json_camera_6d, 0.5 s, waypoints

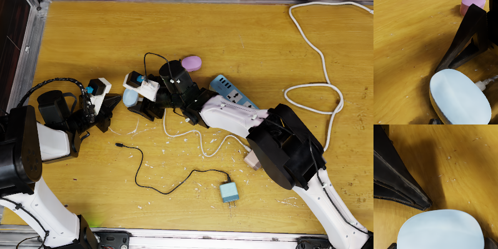R -145 -76 854, -85 -4 52, 24 -92 32, 71. L -197 -71 844, 63 -51 59, 74 63 -25, 0. Camera 793, -1 -33 -95
{"right": {"position": [-0.145, -0.076, 0.854], "rotation": [-0.466, -0.395, -0.791, 0.238, -0.918, 0.318], "gripper": 0.071}, "left": {"position": [-0.197, -0.071, 0.844], "rotation": [0.242, -0.591, -0.769, 0.740, 0.625, -0.247], "gripper": 0.000}}

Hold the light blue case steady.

{"right": {"position": [-0.138, -0.075, 0.852], "rotation": [-0.467, -0.364, -0.806, 0.167, -0.931, 0.324], "gripper": 0.070}, "left": {"position": [-0.201, -0.077, 0.843], "rotation": [0.237, -0.585, -0.776, 0.764, 0.606, -0.224], "gripper": 0.000}}
